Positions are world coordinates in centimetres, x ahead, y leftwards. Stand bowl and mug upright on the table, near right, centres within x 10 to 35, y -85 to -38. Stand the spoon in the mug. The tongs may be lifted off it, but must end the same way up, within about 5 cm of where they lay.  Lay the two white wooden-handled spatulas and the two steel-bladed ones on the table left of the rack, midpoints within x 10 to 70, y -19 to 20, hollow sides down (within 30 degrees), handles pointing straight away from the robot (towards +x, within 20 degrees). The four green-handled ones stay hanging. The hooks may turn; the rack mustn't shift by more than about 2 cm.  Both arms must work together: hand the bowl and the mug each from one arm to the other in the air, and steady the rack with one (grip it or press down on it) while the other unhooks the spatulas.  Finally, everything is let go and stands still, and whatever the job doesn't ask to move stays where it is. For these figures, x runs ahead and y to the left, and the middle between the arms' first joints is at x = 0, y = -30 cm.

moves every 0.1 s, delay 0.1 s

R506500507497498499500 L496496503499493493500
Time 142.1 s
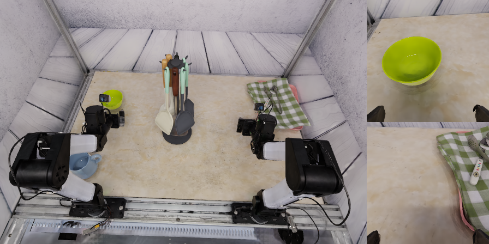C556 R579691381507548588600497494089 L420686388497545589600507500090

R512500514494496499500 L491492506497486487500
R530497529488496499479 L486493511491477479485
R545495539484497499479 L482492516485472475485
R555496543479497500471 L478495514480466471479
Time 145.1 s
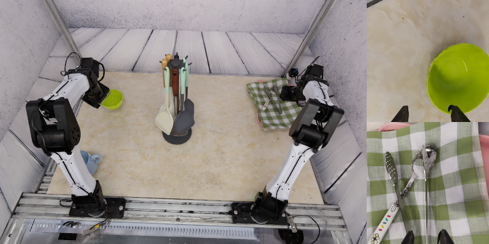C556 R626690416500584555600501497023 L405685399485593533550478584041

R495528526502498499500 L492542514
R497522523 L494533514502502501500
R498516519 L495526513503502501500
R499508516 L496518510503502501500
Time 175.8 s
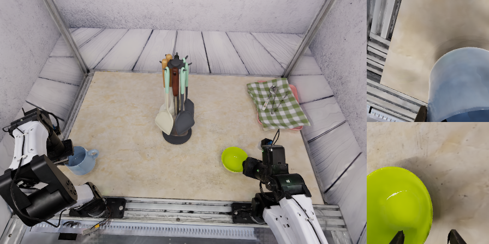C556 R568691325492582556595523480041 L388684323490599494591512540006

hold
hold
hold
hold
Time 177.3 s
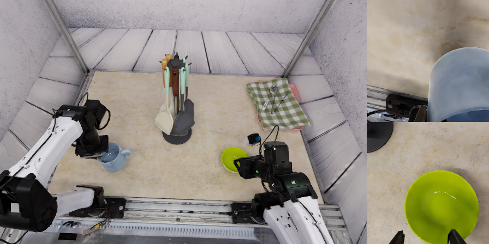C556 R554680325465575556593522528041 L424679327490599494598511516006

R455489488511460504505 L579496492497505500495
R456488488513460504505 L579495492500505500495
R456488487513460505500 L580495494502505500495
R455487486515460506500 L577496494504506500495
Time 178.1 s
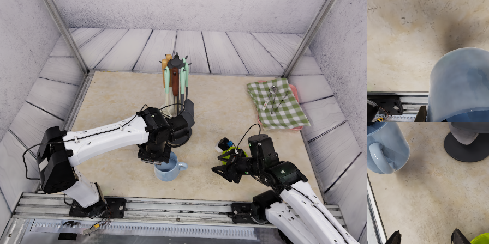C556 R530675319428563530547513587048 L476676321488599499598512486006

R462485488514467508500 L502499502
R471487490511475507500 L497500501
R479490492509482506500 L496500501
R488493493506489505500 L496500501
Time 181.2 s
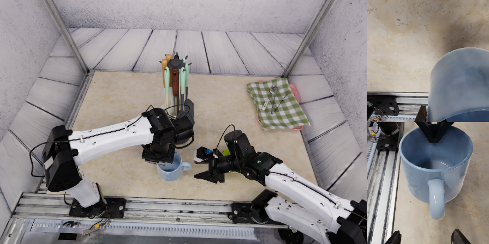C556 R511678314418557504509506599048 L478676321487599500598513488006

R477503511505503503500
R483500510504503503500
R491495510504503503484
R494492510504503503484
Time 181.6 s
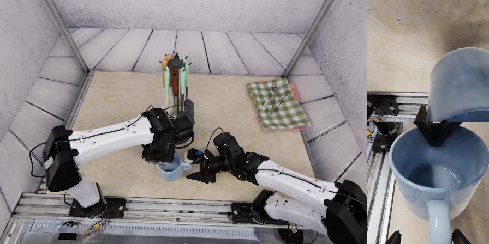C556 R505681315417556505508504600045 L478676321487599500598513488006

R496493508503502502460
R497495506502502501467
R498495503501501501485
R498496503501501501486
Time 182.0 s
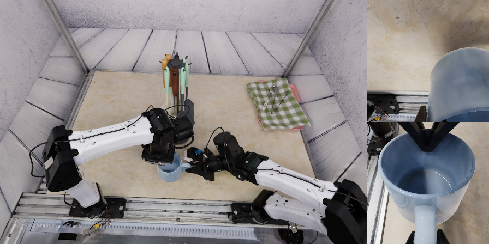C556 R505680317417555507510502599015 L478676320487599499598512486006

R498496503501501501486
R498495502 L500500502501499500525
R498496502 L500500502501499500525
R497495502 L500501501501499500519
R495492502502500503490
R495491502502499503490
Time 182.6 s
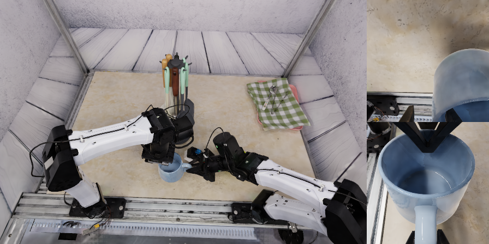C556 R505681317418557508512503599015 L478676321487599501598513488030

R495491502502499503490 L500500498
R495491503503499503490 L501493499500501501500
R496492503503499503490 L501486500501501502500
R496492503502499503490 L502467504507502500500
R497493502502499502490 L502451508514502500500
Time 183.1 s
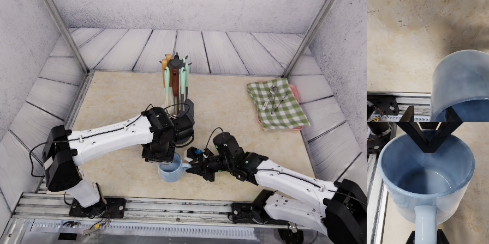C556 R505681317418556508512503599015 L478674322488599502599512489030

R507493501502498503490 L502441513523504498500
R516493499502498503490 L501436516531506496500
R536492504502503503490 L502434523537507494500
R554494508501508502490 L506433530542507493500
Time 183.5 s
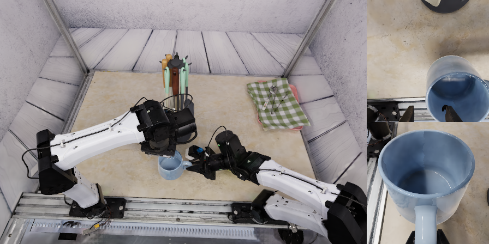C556 R507677319416553510512500599015 L482657325495597525599508486030

R568501511499515501490 L510432535545506493490
R573510509495518500490 L513430538547506493490
R573514508493521500490 L516426538548505494484
R571513509492523501490 L518422538549503494490
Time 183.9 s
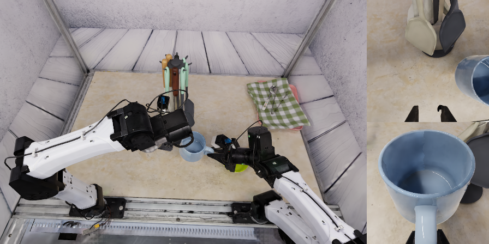C556 R528670330419546537537491593015 L484640333506579561598507481018

R568513509491525503490 L520421535548500495485
R564511511492526505490 L521421532546498495490
R562508512495525505490 L524428528541495495500
R562510513496524505490 L527435525537493493500
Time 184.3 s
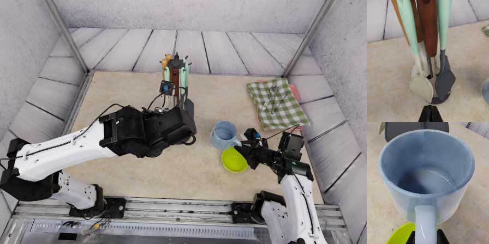C556 R556673338439548563569493572015 L490621342512546588598510482000

R564514510496524504490 L522445519529492491500
R564517508496524504490 L517455515521492490500
R562524504496522503490 L512469510513495492500
R560529501495522503490 L509480506508497494500
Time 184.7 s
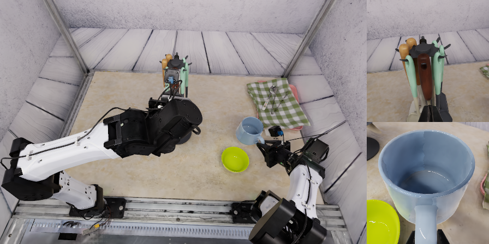C556 R580678343462551577589497546015 L494606347509521597599505490000

R550536498495519504490 L508488503505499496500
R540542495494517505490 L508492501503499498500
R521543493495511506490 L507495501
R507540492496507507490 L507497501
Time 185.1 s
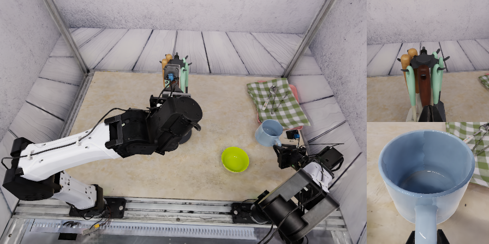C556 R599687344480554582597497526015 L495603348508516598600502492000

R497529493497503506490 L506496501
R494521493498502506490 L504495500
R491512494499500505490 L502495500
R489508494499499505490 L501497500
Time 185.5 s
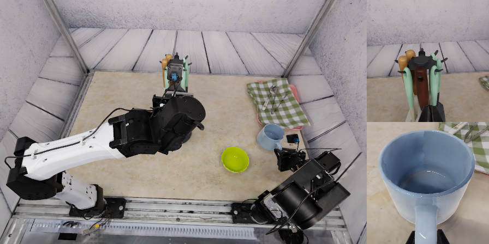C556 R603694344483554582597496522015 L496603348507515599600502492000

R486508493498499507534
R485509492497499508534
R485511491496500509526
R485514488494500510500
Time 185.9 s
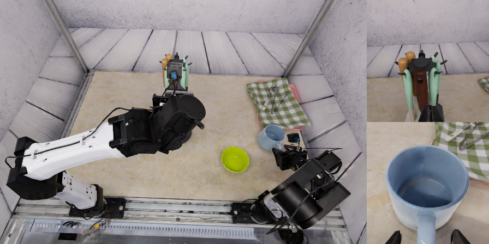C556 R604692345484551584597492523048 L497602348507515599600501492000

R484515487493501510500
R484516487493501511500
R487507486493501509500
R491496486494502507500
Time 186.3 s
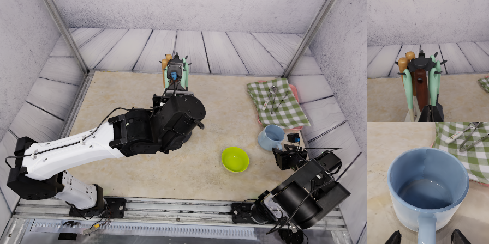C556 R603692345484551585597493523048 L497602349507515599600501492000

R497479485491507508500
R503466486488511510500
R505462500483516512500
R502469511478521515500
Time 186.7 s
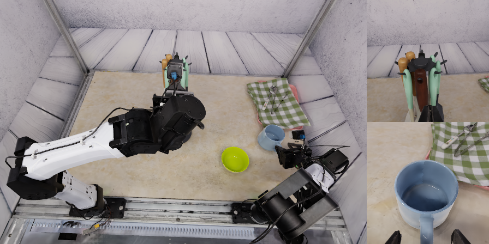C556 R604682344487552585598495518048 L497602349507515599600501492000

R499488536475525515500
R503502555475529512500
R509515568478534508487
R517518575482539503487
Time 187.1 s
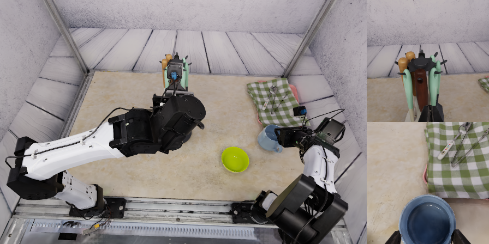C556 R601674359490565575600507507045 L497602348507515599600502492000

R519520577487542498486
R520519580491543494493
R516525577494540493500
R511531572496537492500
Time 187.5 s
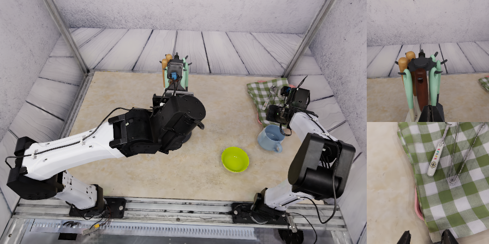C556 R600682386508577563597508478029 L497602348507515599600502492000

R511527551497530493500
R512522534498524493500
R515510513498517494500
R516503504499513494500
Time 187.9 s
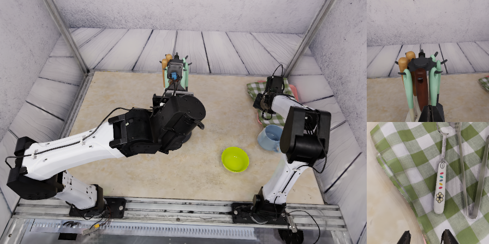C556 R599691403524579557590504457029 L497602348507515599600502492000

R512502499498508495500
R509504497498506496500
R507504497497505496500
R507504498497504496500
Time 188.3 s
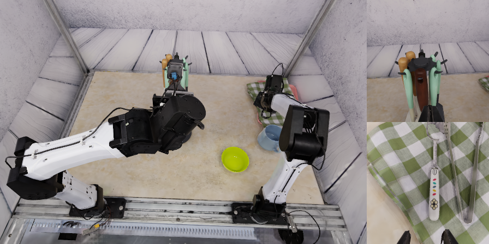C556 R601691404528578556587503451029 L497602348507515599600502492000

R506504498497503496500
R503505497497502497500
R501505496
R500503498
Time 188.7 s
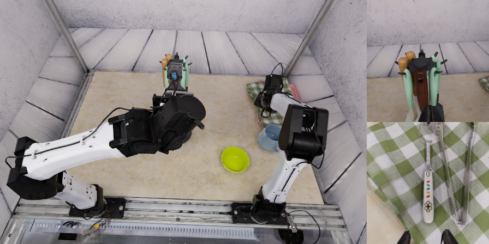C556 R603691404532578554586500449029 L497602348507515599600502492000

hold
hold
hold
hold
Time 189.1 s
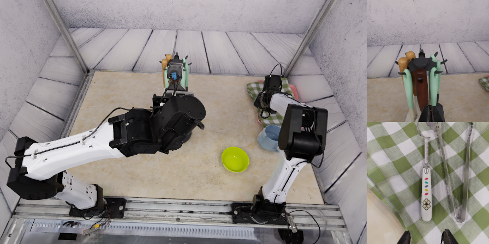C556 R603692403533579552586498448029 L497602348507515599600502492000

hold
R504503506 L501503505500501501500
R508508511501499501500 L503506510499503503500
R512518518 L505510520499502502500
R514526523 L504514529
R515525524 L504515536
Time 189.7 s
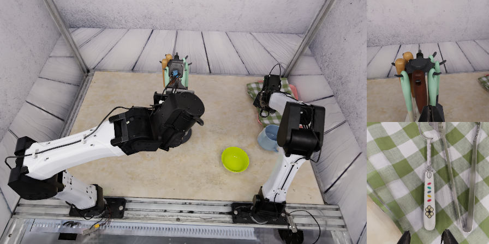C556 R604696407533579552586498448029 L497603352508516598600503491000

R514521522503499500500 L505515538500501500500
R510511517504499500500 L506511535501501499500
R508504514504499500500 L506508530
R503499509503498500500 L506505521502501498500
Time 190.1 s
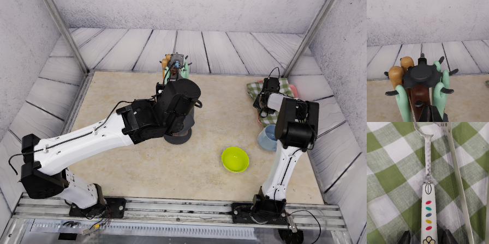C556 R607704412533579551585498447029 L497607363506517598600503494000

R500499503 L504504515
R499500501501498500493 L503501507
R500500501501498500493 L501500503
R501500500501499500491 L503502501500506500500
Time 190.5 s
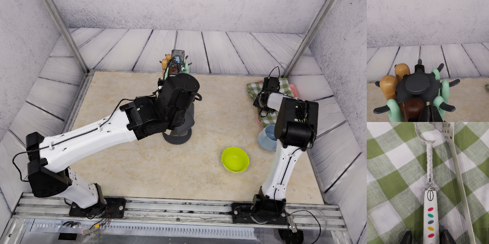C556 R608704413533579552585499447024 L498607367506516599600502493000

R502500500501499500495 L505503501500511501500
R502500500501499500480 L501502499500516500500
R502500500501499500482 L495497497501520499500
R501500500501499500487 L491494496501523498500
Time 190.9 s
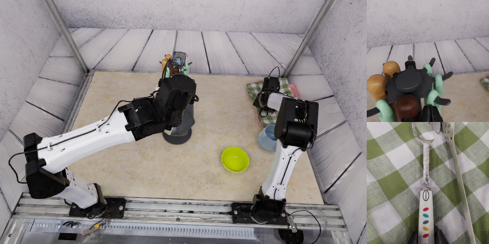C556 R608703413533579552585499448014 L499610367515518597599504484000

R500500500501499500487 L492490495502525497500
R502491500501500500487 L491490496503526497500
R505481500502501501490 L493491496503527497500
R500466494501504502490 L495492496503528497500
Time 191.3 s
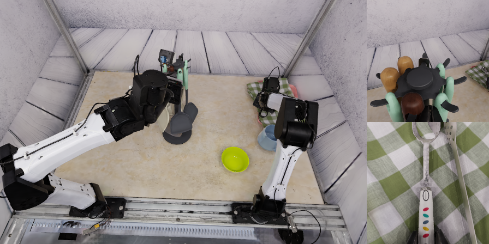C556 R607704413533578553586499448014 L494610367536520591593502463000

R494451488501507504490 L497492496504528497500
R483442468497510506490 L499492496504529497500
R477438451495513507490 L499492496504529497500
R470443435492513508490 L500492498504529497500
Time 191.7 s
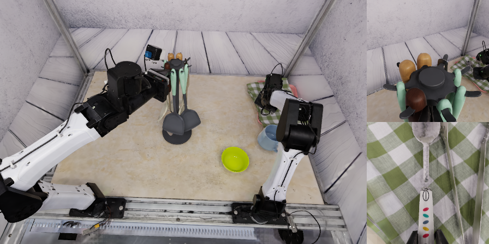C556 R606695408532581549583501444014 L490609369556520581582500443000

R468455422488514508490 L500492500504528498500
R470468412485514509490 L500492501505528498500
R472473409484515509490 L502491501506529498500
R472473409485515508490 L504489502506528497500
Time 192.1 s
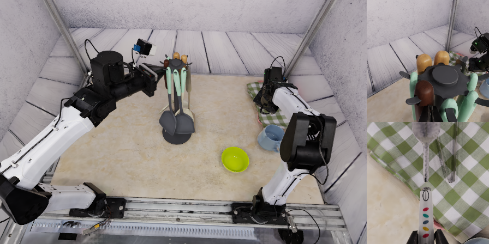C556 R594679390529586542577505437014 L486610373571521567569497428000

R471470410486515507490 L504486503506527497500
R470471409486514507490 L502485501507524497500
R470473407485513507490 L499487500506521498500
R472478406483512508490 L487486494506513499500
